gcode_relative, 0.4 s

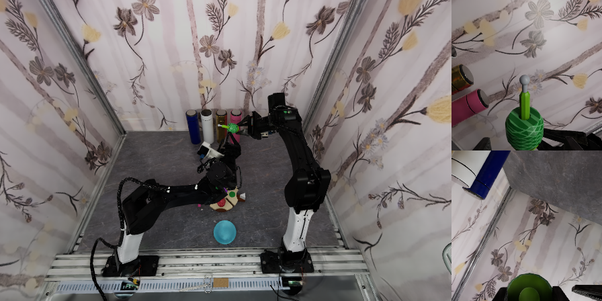R 446 -129 315, 30 81 -50, -90 7 -43, 33. L 385 -73 322, 97 4 22, -19 -41 89, 55. Camera -141 -59 877, 64 -1 -77, -2 -100 0

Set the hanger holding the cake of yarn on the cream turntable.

T1 G91 G1 X0.4 Y-0.2 Z0.3 A0.0 B0.0 C0.0 S0.0
T2 G91 G1 X0.0 Y0.0 Z0.0 A0.0 B0.0 C0.0 S54.3
